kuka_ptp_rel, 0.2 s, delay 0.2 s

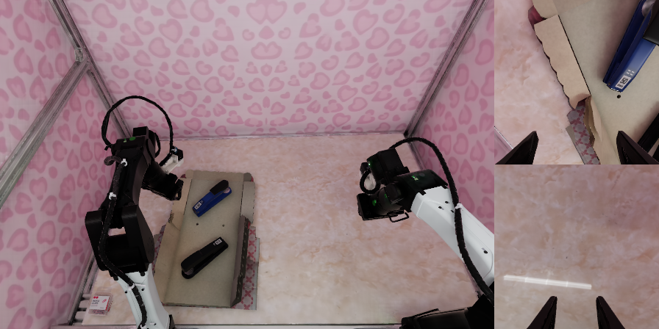R joints 12 81 70 -60 3 6, 307 -247 165, 33 2 -94, 9 -100 1, 35. L joints 7 116 108 -75 7 35, 418 336 142, 13 -10 -99, -46 -89 3, 74. Camera -100 65 897, 63 2 -78, -3 -100 -5

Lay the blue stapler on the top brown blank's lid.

R: GRIP(36.3)
L: PTP_REL {A1 1.03, A2 -0.61, A3 -0.79, A4 0.52, A5 -0.01, A6 -0.42}
L: GRIP(74.8)
